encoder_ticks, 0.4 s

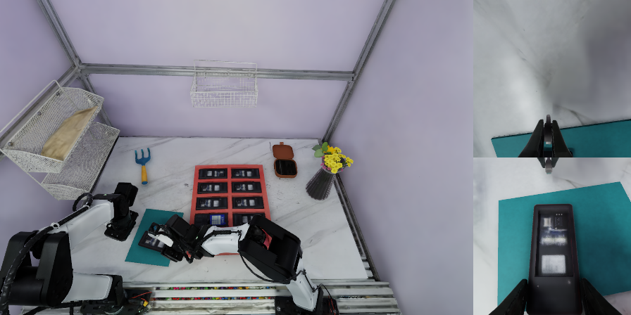R joints 67 119 70 1 -6 -7, 181 180 27, 15 65 -74, 97 -24 -1, 55. L joints 1 80 42 -49 -15 -77, 216 348 40, 4 26 -97, 98 -21 -2, 9. Camera -98 -54 862, 65 0 -76, 3 -100 3
2815,3396,2849,2057,1982,1969,55,2059,2961,2525,1490,1872,1175,9

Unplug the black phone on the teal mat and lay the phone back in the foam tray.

2815,3392,2847,2073,1980,1969,40,2061,2958,2527,1487,1874,1181,0
